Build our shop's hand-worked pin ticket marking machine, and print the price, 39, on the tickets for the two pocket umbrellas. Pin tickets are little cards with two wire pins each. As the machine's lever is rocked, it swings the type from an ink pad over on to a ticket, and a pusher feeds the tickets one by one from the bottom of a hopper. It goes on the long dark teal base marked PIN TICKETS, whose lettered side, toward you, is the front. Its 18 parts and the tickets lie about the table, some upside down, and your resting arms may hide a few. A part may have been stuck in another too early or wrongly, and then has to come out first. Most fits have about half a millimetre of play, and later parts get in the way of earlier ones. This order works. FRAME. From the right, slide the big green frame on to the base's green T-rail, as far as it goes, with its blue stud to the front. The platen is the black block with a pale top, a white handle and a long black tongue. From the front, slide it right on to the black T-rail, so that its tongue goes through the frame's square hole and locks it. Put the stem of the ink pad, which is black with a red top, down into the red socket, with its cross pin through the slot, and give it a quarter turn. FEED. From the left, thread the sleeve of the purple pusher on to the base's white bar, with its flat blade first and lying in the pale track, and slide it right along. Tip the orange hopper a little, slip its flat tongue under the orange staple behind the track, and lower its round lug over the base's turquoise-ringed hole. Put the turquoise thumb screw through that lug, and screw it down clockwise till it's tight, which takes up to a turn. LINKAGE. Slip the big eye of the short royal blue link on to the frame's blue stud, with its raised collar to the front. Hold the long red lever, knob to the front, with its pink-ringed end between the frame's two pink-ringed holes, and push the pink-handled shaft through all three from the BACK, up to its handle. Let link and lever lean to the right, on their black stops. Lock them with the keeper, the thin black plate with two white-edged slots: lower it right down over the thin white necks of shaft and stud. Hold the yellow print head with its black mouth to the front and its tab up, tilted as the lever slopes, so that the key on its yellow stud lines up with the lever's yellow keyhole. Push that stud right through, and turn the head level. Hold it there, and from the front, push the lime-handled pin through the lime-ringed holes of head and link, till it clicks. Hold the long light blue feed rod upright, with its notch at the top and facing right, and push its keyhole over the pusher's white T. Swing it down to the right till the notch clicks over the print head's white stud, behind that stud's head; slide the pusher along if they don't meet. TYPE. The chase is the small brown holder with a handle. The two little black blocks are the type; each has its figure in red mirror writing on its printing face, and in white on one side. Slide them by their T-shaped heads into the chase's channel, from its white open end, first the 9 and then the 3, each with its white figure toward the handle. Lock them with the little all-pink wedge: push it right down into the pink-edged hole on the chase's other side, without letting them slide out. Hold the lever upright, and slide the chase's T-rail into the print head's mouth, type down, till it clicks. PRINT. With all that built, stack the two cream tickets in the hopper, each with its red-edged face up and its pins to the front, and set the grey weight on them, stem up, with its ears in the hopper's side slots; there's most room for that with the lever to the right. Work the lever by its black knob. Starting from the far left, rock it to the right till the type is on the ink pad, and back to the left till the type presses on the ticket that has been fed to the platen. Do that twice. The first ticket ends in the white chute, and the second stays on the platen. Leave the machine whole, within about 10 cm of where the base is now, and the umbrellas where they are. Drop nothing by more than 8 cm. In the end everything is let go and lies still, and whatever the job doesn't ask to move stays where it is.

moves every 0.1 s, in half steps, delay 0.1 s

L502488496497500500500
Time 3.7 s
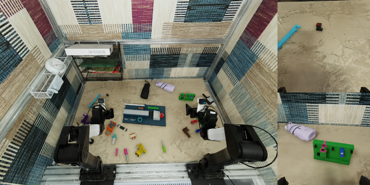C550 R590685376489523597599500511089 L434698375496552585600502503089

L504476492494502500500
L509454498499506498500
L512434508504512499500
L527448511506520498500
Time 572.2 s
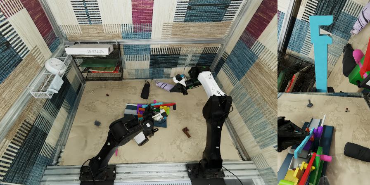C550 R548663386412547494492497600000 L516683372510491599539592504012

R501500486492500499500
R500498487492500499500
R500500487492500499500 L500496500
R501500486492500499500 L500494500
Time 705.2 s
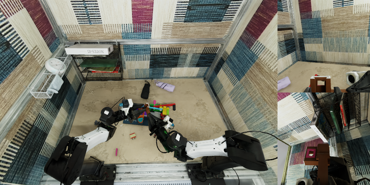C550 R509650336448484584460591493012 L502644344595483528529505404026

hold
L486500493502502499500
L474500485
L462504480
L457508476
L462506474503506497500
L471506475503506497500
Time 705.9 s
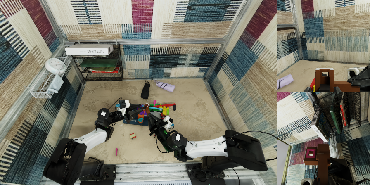C550 R509650336448484584460591493012 L497645344594483529531505405026

L474504475502506499500
L476506478
L476506481
L480504480
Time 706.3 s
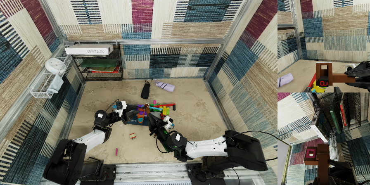C550 R509650336448484584460591493012 L494646343594483528529505405026

L482506481500502500500
L482508481
L483508483
L487506485
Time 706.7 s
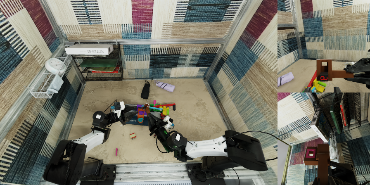C550 R509650336449484584460591493012 L492647342594483528530505405026

L493504485
L493504485
L492504488
L494502490
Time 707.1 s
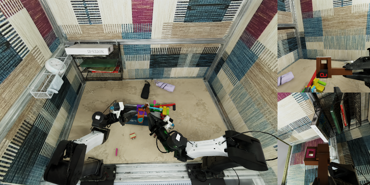C550 R509650336449484584460591493012 L491647341595483528529505404026

L496498493
L499498496
hold
hold
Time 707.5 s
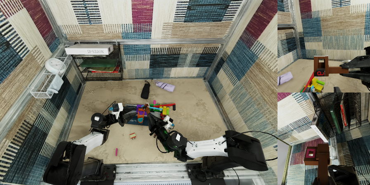C550 R509650336449484584460591493012 L491647340595483527528506404026

hold
R511502517500506497500 L512514524497494505500
R523502530500514497500 L523526546491488511500
R541502552500522494500 L540536566489486517505
R554502567501530492500 L552540580488486523505
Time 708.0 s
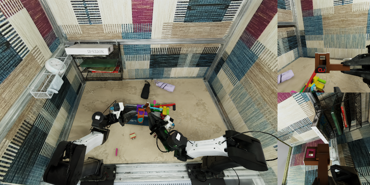C550 R512650339452484586460591494012 L493649344594486530530504405028

R550502560502526490500 L547540571490486522500
R553500557502528490500 L544548562491486526500
R556498557501528489500 L545552553492488528500
R563496562501530489500 L551552551495490531500
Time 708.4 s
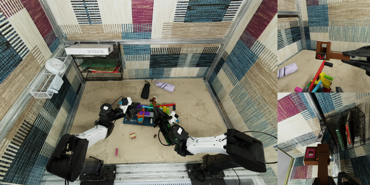C550 R521650349464485592463593501012 L500653352594497534534503406031

R570496564501532489500 L552556545496492535505
R570494561501532489500 L552562540495494538505
R568494558499532490500 L550564534497496539500
R571492556499532490500 L549568527497500539500
